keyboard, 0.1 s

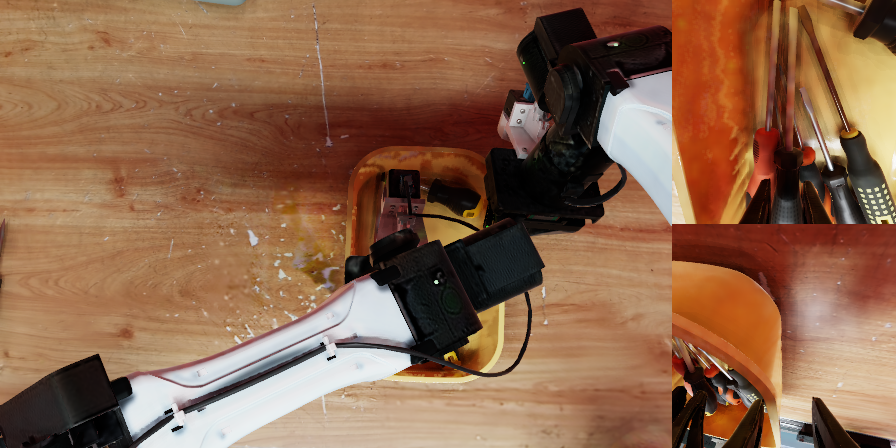R 186 697 125, -18 93 -31, 98 18 -4, 32. L 64 712 63, -2 99 17, 100 2 -3, 21. Camera 763, 1 98 18, 100 -1 0

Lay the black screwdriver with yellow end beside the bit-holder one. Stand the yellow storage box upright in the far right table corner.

R> f3 x5 L> f3 x1
